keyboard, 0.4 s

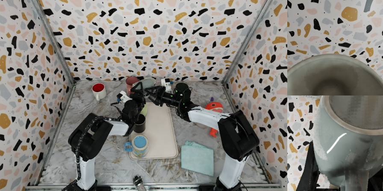R 30 633 548, -91 8 41, 14 98 10, 47. L -6 651 593, 23 -10 97, -14 -99 -7, 80. Camera 882, 1 77 64, 100 -1 0

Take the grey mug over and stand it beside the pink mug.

R> d24 s13 L> a12 f1 w6 e1 j2 x41
